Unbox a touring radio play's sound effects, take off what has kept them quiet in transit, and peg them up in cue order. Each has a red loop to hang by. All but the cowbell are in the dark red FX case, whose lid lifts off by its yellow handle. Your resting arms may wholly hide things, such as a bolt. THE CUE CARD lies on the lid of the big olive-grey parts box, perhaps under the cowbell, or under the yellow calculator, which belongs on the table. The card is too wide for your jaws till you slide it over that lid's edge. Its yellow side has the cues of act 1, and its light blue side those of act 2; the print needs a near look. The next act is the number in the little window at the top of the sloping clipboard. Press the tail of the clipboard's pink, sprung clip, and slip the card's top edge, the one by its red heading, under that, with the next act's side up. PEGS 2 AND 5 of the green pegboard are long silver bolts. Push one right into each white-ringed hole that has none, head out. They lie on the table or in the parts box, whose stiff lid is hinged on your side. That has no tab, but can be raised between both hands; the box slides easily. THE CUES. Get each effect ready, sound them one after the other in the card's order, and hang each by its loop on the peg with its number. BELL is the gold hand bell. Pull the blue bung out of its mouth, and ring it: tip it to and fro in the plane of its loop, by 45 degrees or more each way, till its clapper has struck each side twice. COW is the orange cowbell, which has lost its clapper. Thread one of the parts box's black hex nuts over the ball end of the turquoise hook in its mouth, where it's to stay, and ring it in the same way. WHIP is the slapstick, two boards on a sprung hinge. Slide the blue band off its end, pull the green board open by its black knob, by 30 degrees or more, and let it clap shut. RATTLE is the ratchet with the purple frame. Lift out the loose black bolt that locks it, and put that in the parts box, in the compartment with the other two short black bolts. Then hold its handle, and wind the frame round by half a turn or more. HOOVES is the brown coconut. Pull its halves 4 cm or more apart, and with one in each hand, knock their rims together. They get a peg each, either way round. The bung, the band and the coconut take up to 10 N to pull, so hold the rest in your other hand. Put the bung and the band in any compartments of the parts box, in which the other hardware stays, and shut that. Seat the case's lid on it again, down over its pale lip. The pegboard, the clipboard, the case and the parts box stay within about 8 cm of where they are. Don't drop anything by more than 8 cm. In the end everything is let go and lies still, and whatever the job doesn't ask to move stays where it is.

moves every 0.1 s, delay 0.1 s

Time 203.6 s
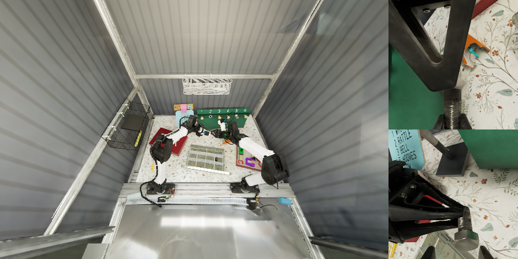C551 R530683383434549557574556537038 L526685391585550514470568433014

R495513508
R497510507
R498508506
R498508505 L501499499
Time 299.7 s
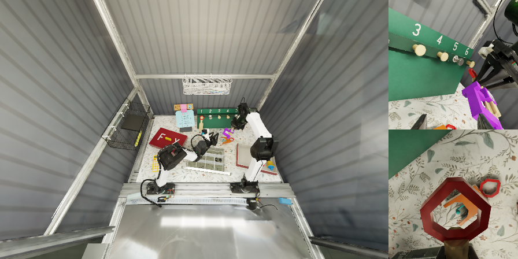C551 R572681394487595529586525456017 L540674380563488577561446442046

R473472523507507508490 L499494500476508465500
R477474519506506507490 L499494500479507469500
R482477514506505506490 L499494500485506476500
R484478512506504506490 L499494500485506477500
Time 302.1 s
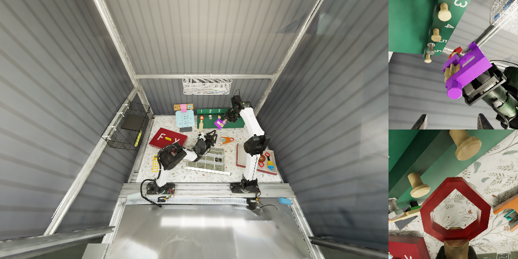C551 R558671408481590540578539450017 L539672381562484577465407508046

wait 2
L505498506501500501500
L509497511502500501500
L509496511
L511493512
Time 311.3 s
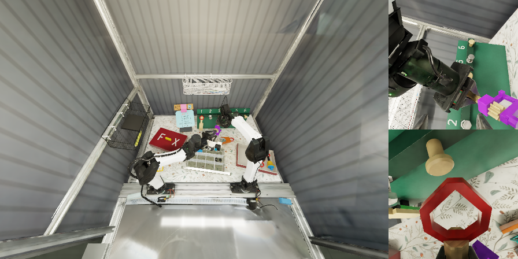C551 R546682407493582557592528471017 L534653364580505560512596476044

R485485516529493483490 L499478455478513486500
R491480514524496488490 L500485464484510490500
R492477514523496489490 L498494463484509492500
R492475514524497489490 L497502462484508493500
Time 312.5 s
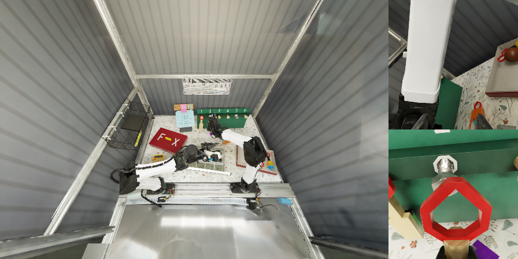C551 R534688413500549587600500500017 L534647333592505539522574437044

R498491514512501496490 L496498502
R501497512508502497490 L496497502
R502499510506502498490 L497497502
R503500511505502498490 L497497502
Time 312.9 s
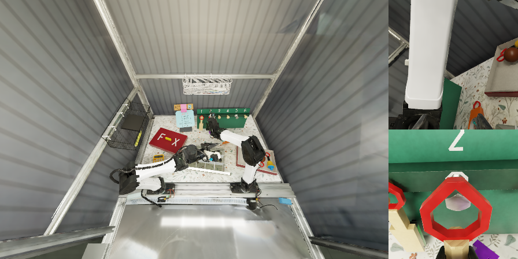C551 R532687416500542591600496502017 L534647333592505539522574437044

R504500512505502499490 L498498501
R504499512505502499490
R503495510505502500490
R504492509505502500490
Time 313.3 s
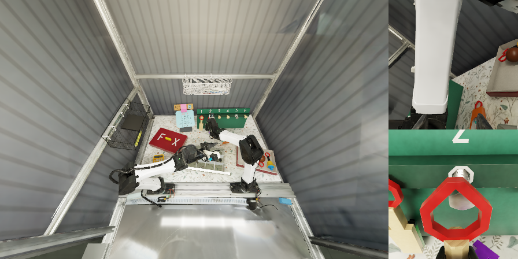C551 R531691417500543591600494503017 L533647334592505540524574437044

R504490508505503501490
R504490508505503501490
R504489508505503501490
R505489508505503501490
R504489507505502501490
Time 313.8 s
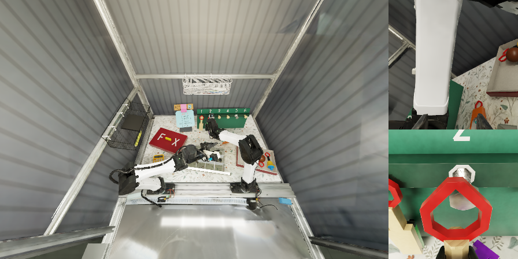C551 R531691418500542591600494503017 L533647334592505540524574437044

R504490506504502501490
R502493504503501500490
R500496502
R499498501
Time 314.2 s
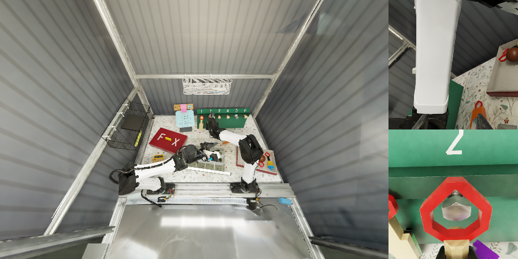C551 R532688420501539592600495501017 L533647334592505540524574437044

hold
hold
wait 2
R500502498496501499490
R501504497491501499490
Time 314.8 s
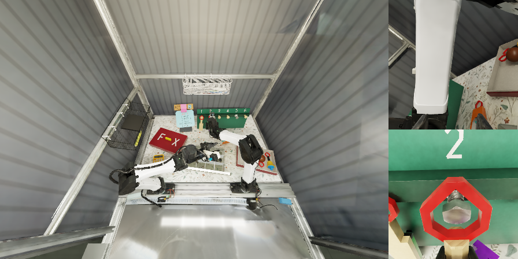C551 R532688420501538592600495501017 L533647334592505540523574437044

R501508496492501499490
R502515494493501499490
R503520494493501498490
R503520495494501498490
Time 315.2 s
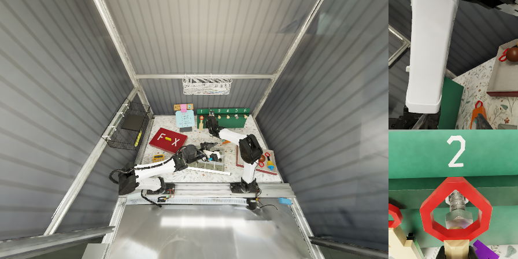C551 R532686421502540592600495500017 L533647334592505540523574437044

R503518497495502498490
R502514498496502499490
R503511499497502499490
R502509500498502499490
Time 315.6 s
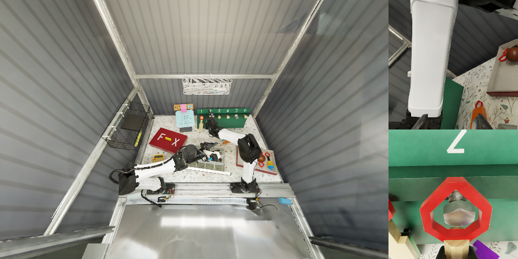C551 R532690421503542591600493500017 L533647334592505540523574437044

R502508500498502500490
R502509499
R502509499
R502509498
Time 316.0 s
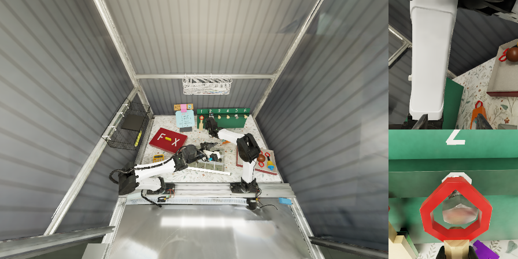C551 R532692421504543590600492499017 L533647334592505540523574437044

R502508498
R502508498
R502508499499502500490
R502508500
R502509503499503499490
R502509506499504499490
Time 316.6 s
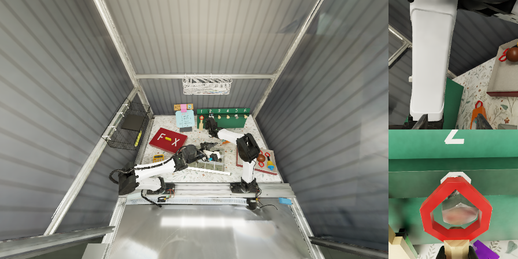C551 R533692422506542590600492498017 L533647334592505540523574437044

R501509509501504499490
R501510509502503499490
R501508506502502499490
R500508507503502500490
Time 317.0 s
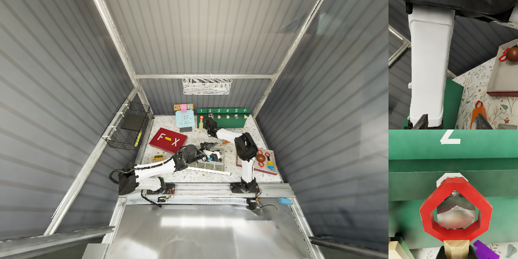C551 R533694424509540591599490494017 L533647334592505540523574437044

R501506508505502499490
R501505507504502499490
R501505504
R501505500
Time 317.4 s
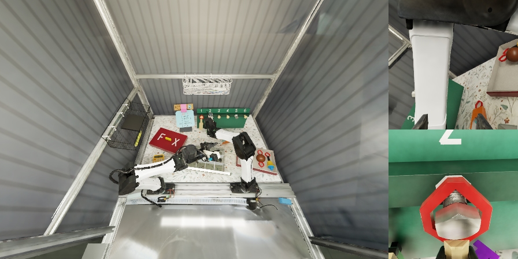C551 R533694427511536593599491492017 L533647334592505540523574437044

R501505499
R501504498
R501504498
R502505498
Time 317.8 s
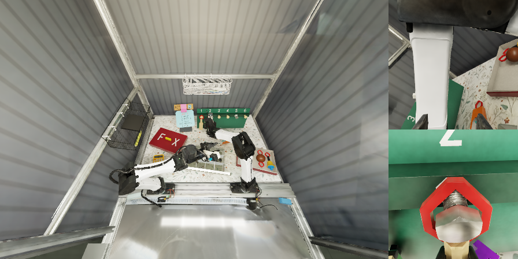C551 R533694427511535593599491492017 L533647334592505540523574437044

R502505498
R501505498
R502505498
R501505498
R502505498
R501505498
R501505498
R501503499
R501503499
R501503499
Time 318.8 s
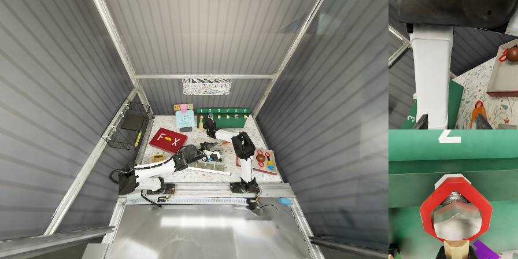C551 R533695427511535593599490491017 L533647334592505540523574437044

R501502499
R501502499
R500502499
hold
R500503501
R500504502
R500505503
R500504503
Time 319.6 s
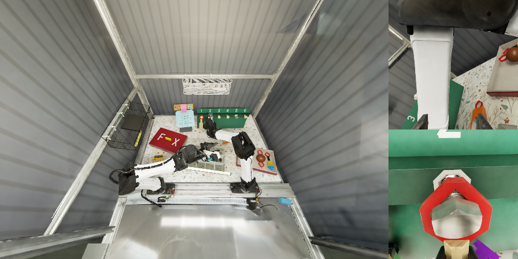C551 R533696427512535593599490491016 L533647334592505540523574437044

R500504503
R500503503
R500503502499499500522
R501503502499499500522
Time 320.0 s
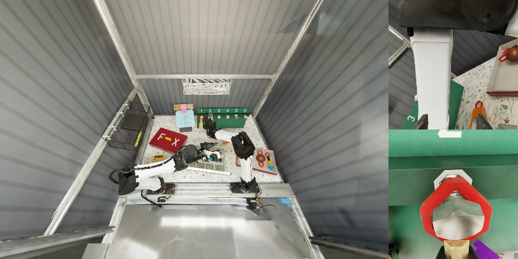C551 R533696427512535593599490491018 L533647334592505540523574437044

R501503502499500500518
R500503501
R498502501
R498500501
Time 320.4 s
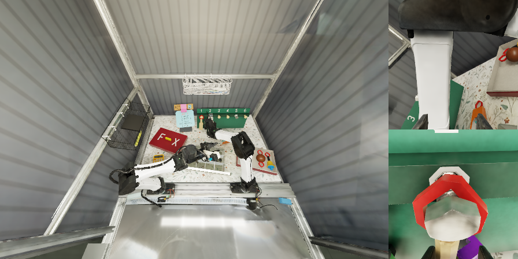C551 R533697428512536593599490491037 L533647334592505540523574437044

R498498501
R498497501
R497492487
R496487473
R495483460
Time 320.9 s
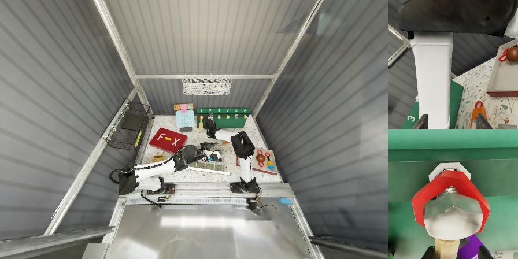C551 R533698427512536592599490491037 L533647334592505540523574437044

R495476451
R496473463
R512479467499502502500
R527490468494504501500
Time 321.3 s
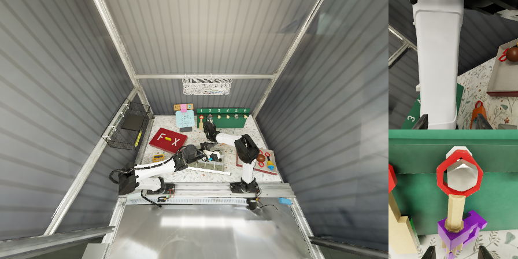C551 R531693416510537592599490494037 L533647334592505540523574437044

R528498470492504500500
R534499473490504501500
R538502474488504501500
R544508471485504501500
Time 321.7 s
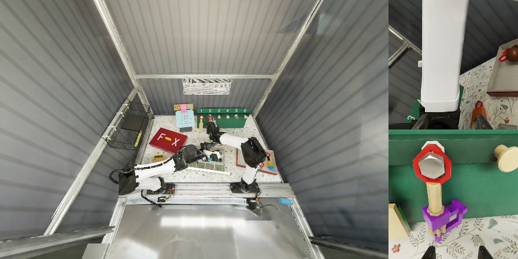C551 R540692408513544589599489491037 L533647334592505540523574437044

R533506476488502501500
R531508474488501501500
R532510472486501501500
R539512468484502501500
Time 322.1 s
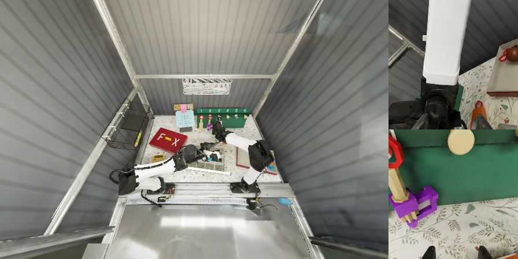C551 R550692403516553583599489489037 L533647334592505540523574437044

R531507474488502501500
R531508472487501502500
R532511471486501502500
R538513467484501501500
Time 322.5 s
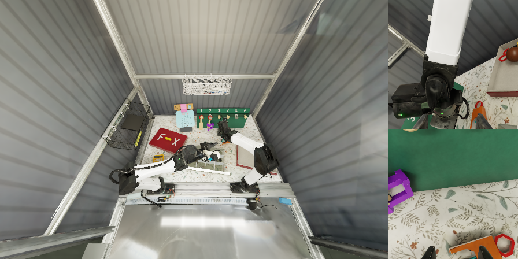C551 R562694397518563575598489486037 L533647334592505540523574437044

R530510472487501500500
R527510471486499500500
R529512470485499500500
R536512467483500501500
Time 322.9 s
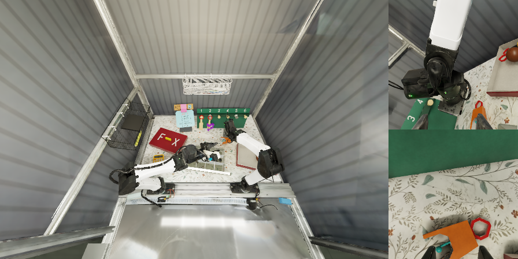C551 R572696391520572567598488484037 L533647334592505540523574437044

R529509471486500500500
R526510469486499501500
R527510468485498501500
R533510466483499501500
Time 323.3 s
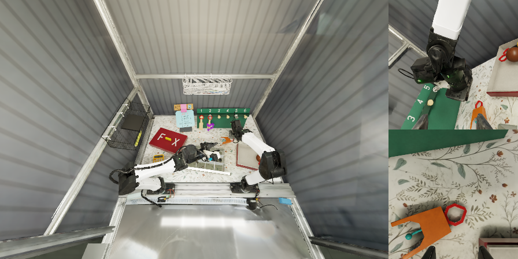C551 R582697386521579558597487482037 L533647334592505540523574437044

R527508471486499501500
R524507471486498501500
R525504472486497501500
R531503470485498502500
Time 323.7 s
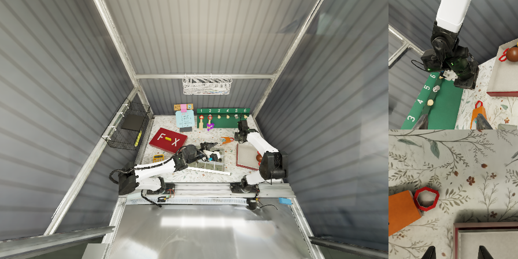C551 R593700378522586546597485481037 L533647334592505540523574437044

R524500476489498501500
R522501476488498502500
R524504474486497502500
R530505471484498502500
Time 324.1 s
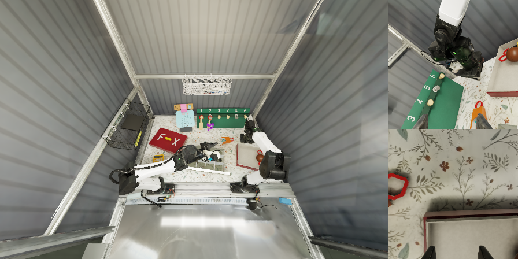C551 R604700372522591535597484480037 L533647334592505540523574437044

R523506475486498502500
R520508474485498502500
R523508473484498503500
R530507471483499503500
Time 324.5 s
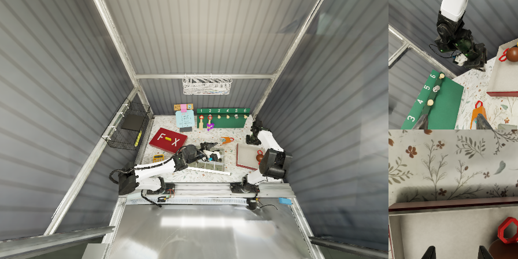C551 R614701367523594526596482479037 L533647334592505540523574437044

R523506474485499503500
R520506473485498503500
R522506471484497503500
R529507469482498503500
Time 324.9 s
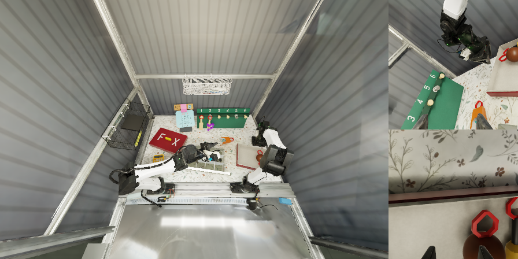C551 R624702362522596515596481479037 L533647334592505540523574437044

R522506472485499503500
R521505472484498503500
R519504472484498503500
R521504472484499503500
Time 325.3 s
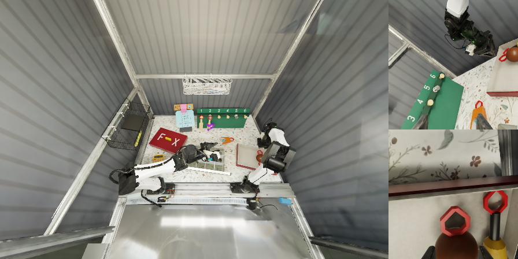C551 R636703356521598503596480479037 L533647334592505540523574437044

R520505471484499502500
R509503475487498503500
R505501479488498503500
R503501480489498503500
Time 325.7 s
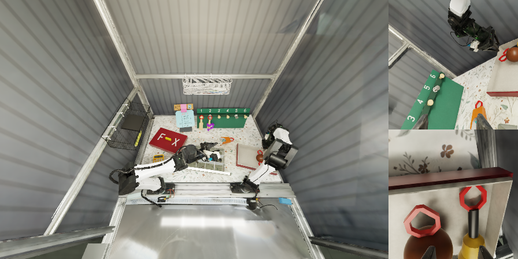C551 R643704352522597495595478479037 L533647334592505540523574437044

R504501481489499503500
R503502480489499503500
R502501481490499504500
R500501482490499504500
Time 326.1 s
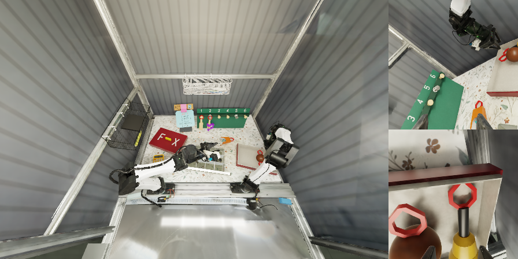C551 R647705350522597490595477480037 L533647334592505540523574437044

R500501482491499504500
R499501482491499504500
R497501483491499504500
R495500485492499503500
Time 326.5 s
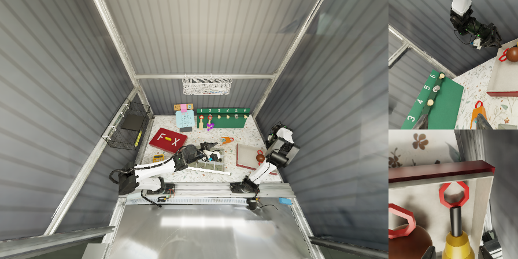C551 R649705348521597488595476480037 L533647334592505540523574437044

R493500487493498503500
R492500487493498504500
R491500487493499504500
R491500487494499504500
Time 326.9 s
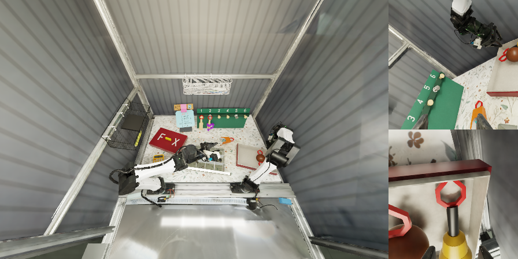C551 R649705348522597487595476481037 L533647334592505540523574437044

R492500489494499503500
R494500492496499502500
R496501495497499502500
R497501497
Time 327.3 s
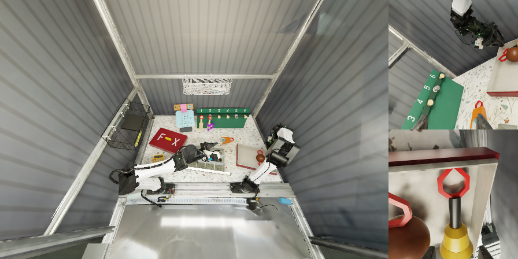C551 R648704345519597483596478482037 L533647334592505540523574437044

R498501499
hold
hold
hold
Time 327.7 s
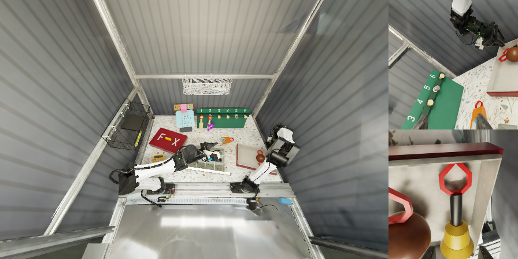C551 R647704345519597482596478483037 L533647334592505540523574437044

R502512497502500500500
R504522494504500501500
R505530493504500501500
R508527496506500500500
R508519503507500498500
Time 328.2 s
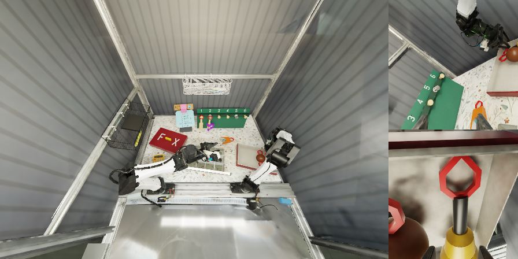C551 R647711341516597480597480483037 L533647334592505540523574437044

R507517505506500498500
R506515505505500498500
R505515503504500499500
R504513502503500500500
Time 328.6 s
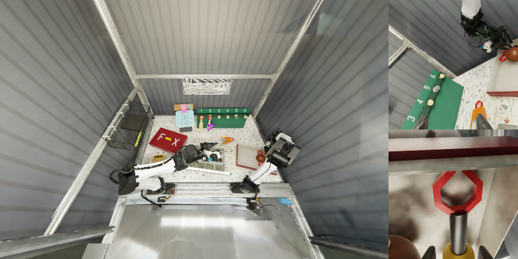C551 R649716341518597483596479483037 L533647334592505540523574437044

R503512501503500500500
R503512501503501500500
R502512500
R502513500
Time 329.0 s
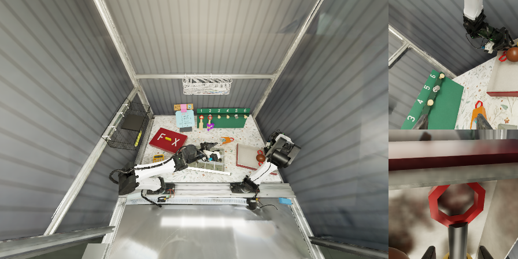C551 R650718341518597484596479483037 L533647334592505540523574437044

R502512501
R501509501
R501506502
R501504501
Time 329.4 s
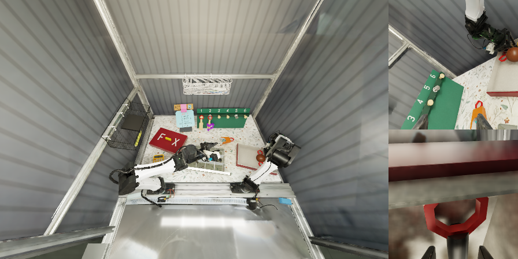C551 R650721340519597484596479483037 L533647334592505540523574437044

R500504501
R500504501
R499503501
R500502501501500500464
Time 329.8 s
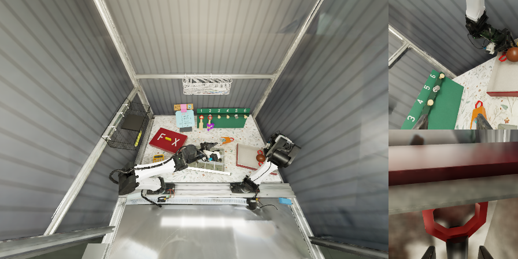C551 R650721340518597485596479482037 L533647334592505540523574437044

R500501501501500500464
R500501500501500500484
R500500500501500500485
R500500500500500500485
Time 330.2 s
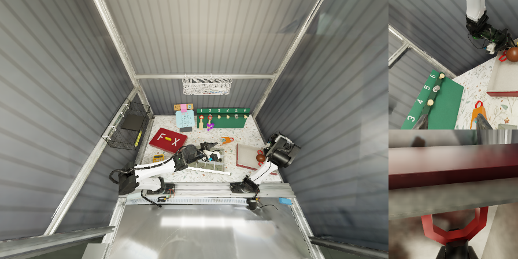C551 R650722341518597485596479483016 L533647334592505540523574437044

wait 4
R498485499
R497469498
R496454497
R497440498
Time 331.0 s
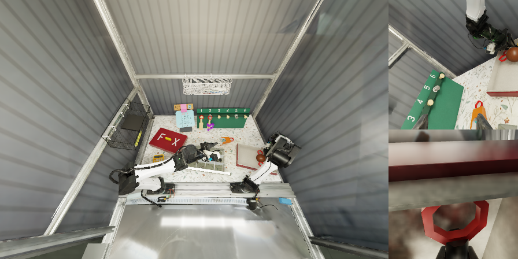C551 R649719340516597484597481483016 L533647334592505540523574437044

R491435500503502499490
R483437498503504501490
R463444496505509505490
R449449497508513508490
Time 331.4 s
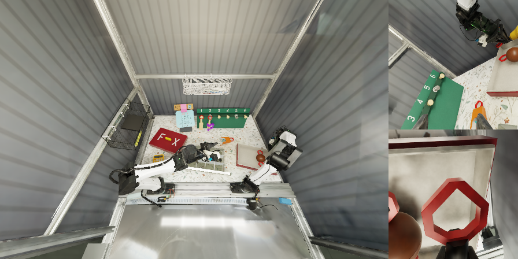C551 R649704341517598488596481479016 L533647334592505540523574437044

R436451499511516511490
R431451501513519512490
R430452501515521513490
R429452501515523513490
